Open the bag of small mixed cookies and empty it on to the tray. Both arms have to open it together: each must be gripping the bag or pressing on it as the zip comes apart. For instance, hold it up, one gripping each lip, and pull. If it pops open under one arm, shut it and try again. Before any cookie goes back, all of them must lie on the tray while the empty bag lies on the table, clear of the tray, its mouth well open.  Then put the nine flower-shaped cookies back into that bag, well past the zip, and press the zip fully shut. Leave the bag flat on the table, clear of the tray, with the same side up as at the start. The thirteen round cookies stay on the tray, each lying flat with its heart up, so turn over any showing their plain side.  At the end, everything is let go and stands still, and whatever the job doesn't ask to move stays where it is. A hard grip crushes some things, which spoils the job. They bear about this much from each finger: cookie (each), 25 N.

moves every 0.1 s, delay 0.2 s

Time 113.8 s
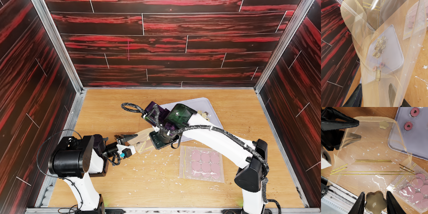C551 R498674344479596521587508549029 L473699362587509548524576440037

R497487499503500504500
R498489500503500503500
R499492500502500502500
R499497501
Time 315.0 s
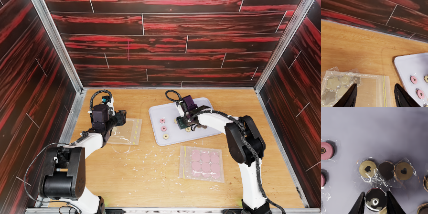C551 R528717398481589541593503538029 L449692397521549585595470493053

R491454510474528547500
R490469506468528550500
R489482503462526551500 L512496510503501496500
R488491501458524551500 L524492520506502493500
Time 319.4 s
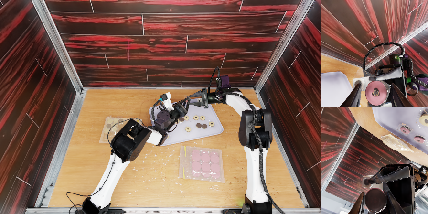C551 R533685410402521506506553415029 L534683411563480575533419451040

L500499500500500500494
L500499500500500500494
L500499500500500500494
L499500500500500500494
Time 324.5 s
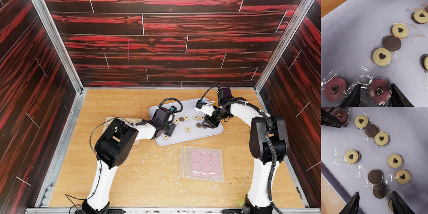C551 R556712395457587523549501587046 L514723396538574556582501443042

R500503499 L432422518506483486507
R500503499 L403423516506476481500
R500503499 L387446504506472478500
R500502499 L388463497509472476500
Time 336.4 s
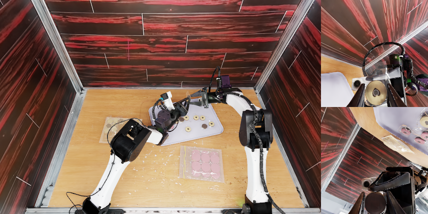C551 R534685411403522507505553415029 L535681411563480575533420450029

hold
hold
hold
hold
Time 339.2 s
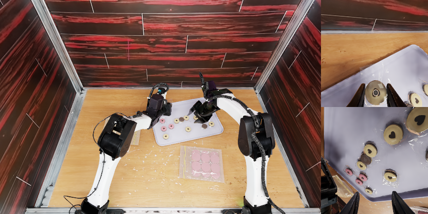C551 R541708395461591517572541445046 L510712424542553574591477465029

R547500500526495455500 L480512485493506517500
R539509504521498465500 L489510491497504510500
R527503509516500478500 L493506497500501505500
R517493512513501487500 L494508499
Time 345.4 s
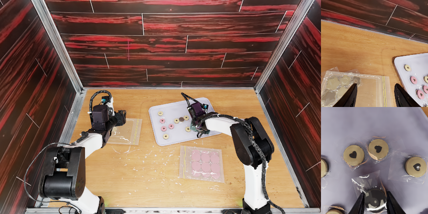C551 R554723394516587547595500468029 L449692397521548585595470493053

hold
hold
hold
hold
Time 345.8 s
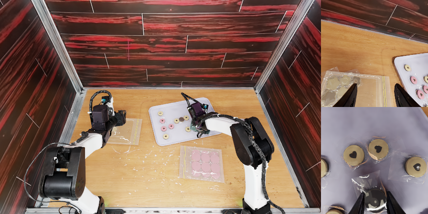C551 R554723394516587547595500468029 L449692397521548585595470493053

R500489499
R500478499
R500467500
R500458502
R493449507502503509500
R487442510501506518500
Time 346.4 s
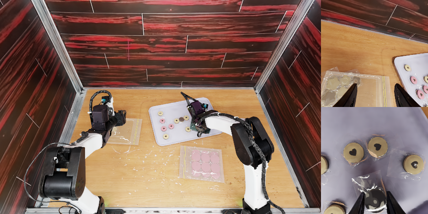C551 R554722393516589543595498469029 L449692397521548585595470493053

R472439518498511536500
R463442523494516551500
R458455522487518561500 L512496510503501497500
R454471519481517565500 L524492520506502493500
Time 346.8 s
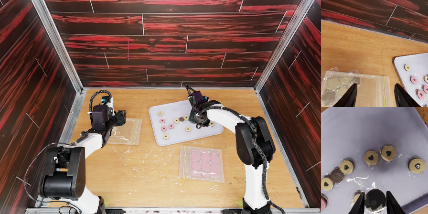C551 R548710398501591541592515465029 L449692397521548585595470493053

R455488513474513566500 L554483538512505484500
R458493510471510566500 L580475553518507477500
R466472511471507566500 L600467553521509469500
R474448514473504566500 L606461546523509464500
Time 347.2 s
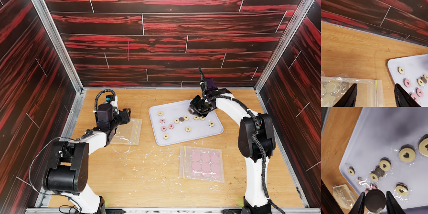C551 R538704406455584530562554443029 L458692402528544585592463489053

R485433513477500561500 L607460529522510459500
R494430508479496556500 L607461517520512456500
R498444500484493543500 L598467500517514457500
R500457496487492532500 L587470490514514459500
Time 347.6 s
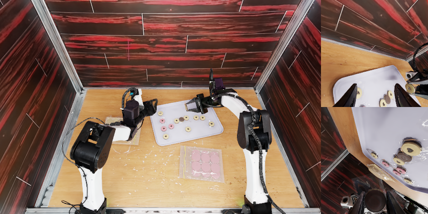C551 R534698411416551517521559422029 L495688413550518585573439470053

R498469495493493521500 L560474487511511467500
R497475496497495513500 L539477489508507474500
R499480498500497508500 L516481495506503483500
R500483499502498506500 L504486501505500489500
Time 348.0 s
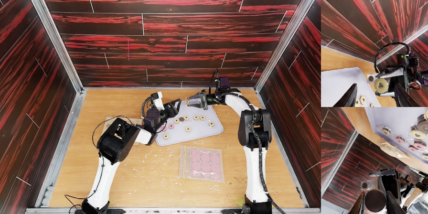C551 R534690411404528509507552415029 L522684410564494577546423456053

R500485500502499504500 L499493503503499494500
R500486501503499504500 L500499504502499496500
R501488500502499503500 L500503504
R501490500 L500504504
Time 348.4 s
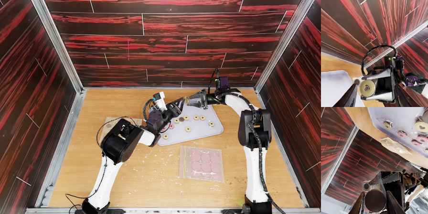C551 R533688411403523507506551414029 L526679407565482574533420451053

R501493500 L500504503
R501494500 L500502502
R500495500
R500495500
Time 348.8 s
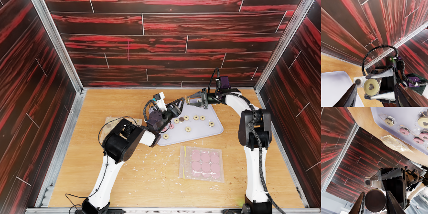C551 R533686411402521506506552415029 L526680408564480574533419451053

R500495500
R500495500 L500502500
R500495500 L500502500
R500496500 L500502500
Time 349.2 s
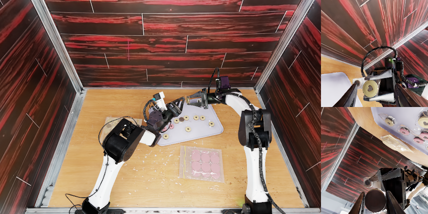C551 R533686411402520506506552415029 L526679408564479574532419450053

R500496500
R500497500
R500497500
R500498499
R500498499
hold
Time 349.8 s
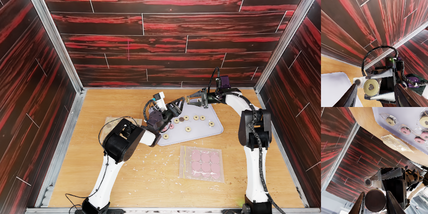C551 R533686411402520506506552415029 L526679408564479574532419450053

hold
R500503500
R500503500
R500503500
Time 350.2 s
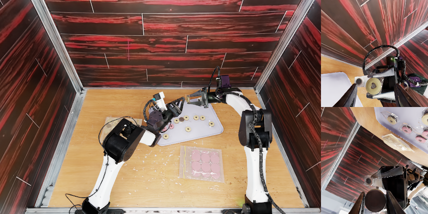C551 R533684411402520506506553416029 L526679408564479574532419450053

R500503500
R500503500 L506504504
R500502500 L512507507
R500503500 L518507508
R500503500 L520506507
R500503500 L520503504
R500502500 L519502501
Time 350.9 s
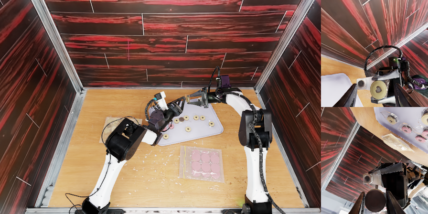C551 R533684411402520506506553415029 L528681411563479575532419450053

R500502500 L513502500
R500502500 L508502500
R500502500 L505502500500500502495
R500502500 L505501499500500502495
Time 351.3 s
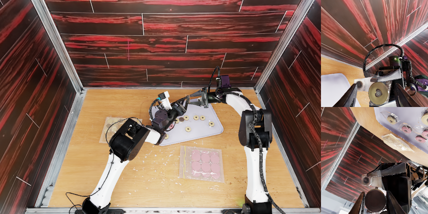C551 R533684411402520506506553416029 L532682412563479575532419450053

R500502500 L505500499500500501494
R500502500 L505500499500500501494
R500502500 L505499499500500501494
R500502500 L504500499500500501494
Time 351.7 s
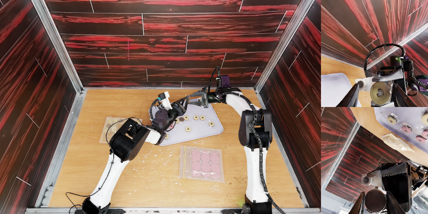C551 R533684411402520506506553416029 L532682412563479575532419451048

R500502500 L502500499500500501494
R500502500 L500500500500500500494
L499499500500500500494
L499499500500500500494
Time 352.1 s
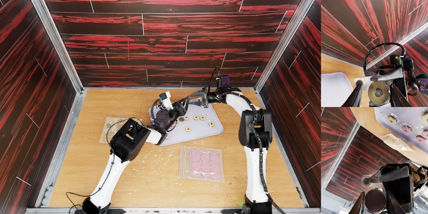C551 R533684411402520506506553416029 L534682412563480575533420451038

L499500500500500500494
L499500501500500500494
L498500501500500500494
L498500501500500500494
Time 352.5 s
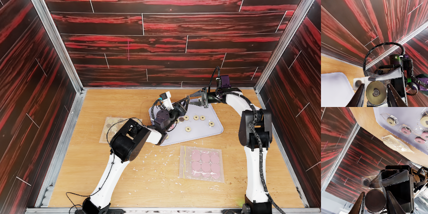C551 R533685411403521507506553415029 L534682411563480575533420450030

L499500500500500500495
L500500500500500500495
L500500500500500500507
hold
hold
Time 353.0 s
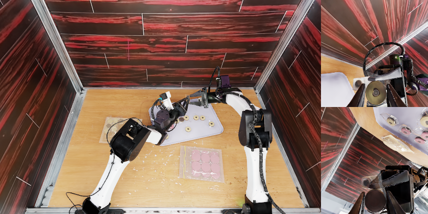C551 R533685411403521507506553415029 L534682411563480575533420450029

hold
R500500499500500501518
R500500499500500501518
R500500500500500500511
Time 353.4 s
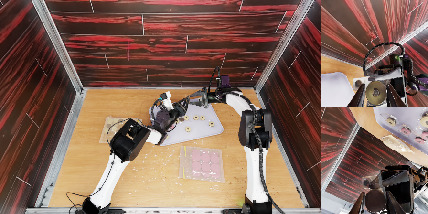C551 R533685411402521507506553415032 L534682411563480575533420450029

R500496502
R500495502
R500495503
R506497504
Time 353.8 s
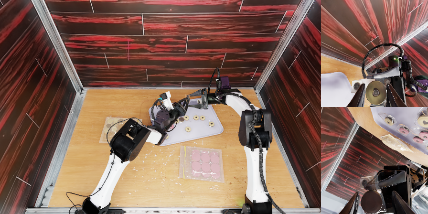C551 R533686410402520506506552415046 L534682411563480575533420450029

R512500505
R524507507 L493498498
R535518507 L486497496
R530526505503501495508 L489505495498499507500
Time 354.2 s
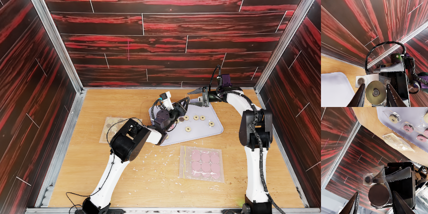C551 R534683411402520506506554416046 L534682411563480575533420450029

R520530497508501491508 L493504497499499513500
R509532490521501481505 L498507494499499528500
R506530491535501471500 L500515490498500541500
R510517494548501464500 L496528480496503551500
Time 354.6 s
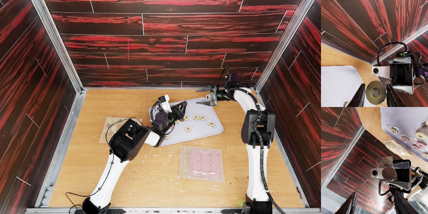C551 R545686414403523511505559420053 L531690411563490577542421455029

R515505501558500459500 L491541474495505557500
R522503504560500457500 L483552461492511561500
R527507506559502455500 L477558451490515563500
R533508504555503453500 L470551445490518559500
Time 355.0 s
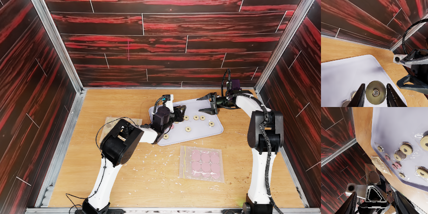C551 R548693409412542521522576439053 L530695408563516576568442456029

R537505503554505452500 L466542445491519554500
R542496500552506451500 L470533454493517541500
R545489497551507450500 L475527464494514531500
R545484495546508452500 L483524476496509519500
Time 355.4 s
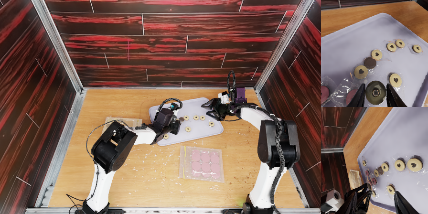C551 R556697404433558546555580478053 L523711395553557563583481447029

R544481494541509455500 L490521485498505511500
R536482498532509465500 L495515492500502505500
R528483501525508473500 L498514495
R518486505517506482500 L500511497
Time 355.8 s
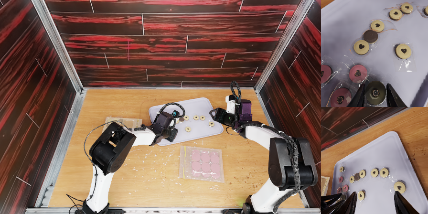C551 R569696397464557573587550504053 L517720386544572554579499438029

R511489505512504488500 L501509497
R506492504508503493500 L501505498501500500514
R504494503506503495500 L501503498501500500513
R503496501505503496500 L501504497501500500508
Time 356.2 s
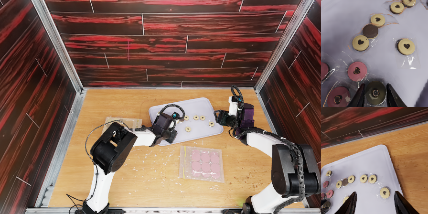C551 R574693397475551582593535507053 L517722386543573554578500438031

R502496501504502496500 L501504497
R501497501503502497500 L500503498
R501496501502501498500 L500502499
R501498501 L500490500
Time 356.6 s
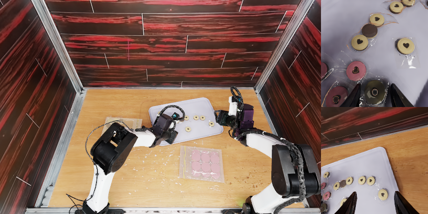C551 R574693397477550583594533507053 L517723385543572554578500438042

L500480500
L500470500
R500502499 L501460501
R500502499 L504448507500502500505
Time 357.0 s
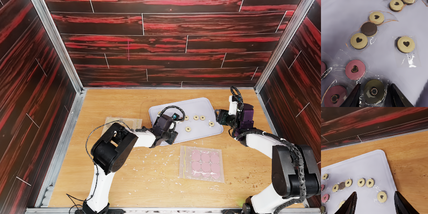C551 R575691398479548585595530507053 L517724385543572554578500438042

R500502499 L508440512501505500505
L511447520499511502500
L510459522497516505500
L508477523494519506500
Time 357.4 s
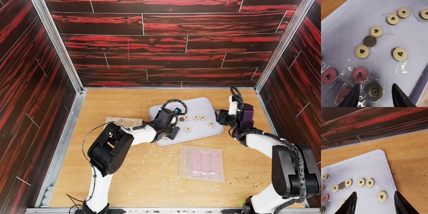C551 R575691398479548585595530506053 L519713388543573553577502436046

L503499521491521508500
L498515513488522509500
L498516508488523508500
L498522504490522505500
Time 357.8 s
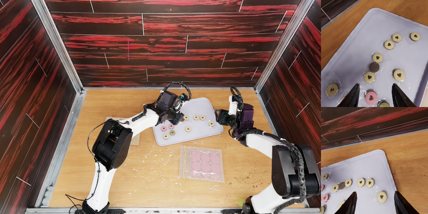C551 R575691398479548585595530506053 L524702400548573548566505425046

L498530503492521502500
L497529498493517501500
L497522497493513500500
L499505496496509499500
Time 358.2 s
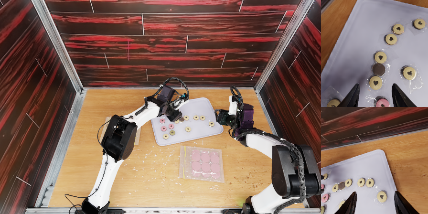C551 R575691398479548585595530506053 L524710404551579534551504414046

L502491498498506497500
L502487498499504497500
L501489498498503497500
L500490498498502498500
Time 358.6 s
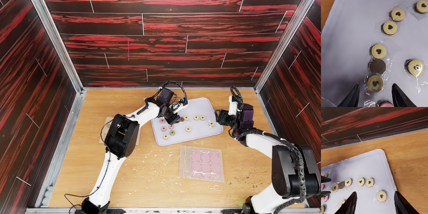C551 R575692397479549585595530506053 L523717404552581528544502410046

L500490498498502498500
L499492499498501498500
L498495499
L498497499
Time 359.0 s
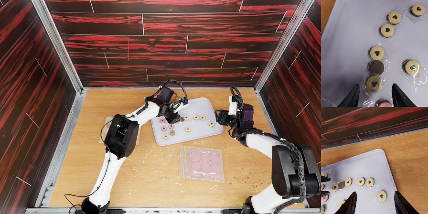C551 R575692397479549585595530506053 L524715404554580526543501410046

L499498499
L501497500
L501497500
L501497501
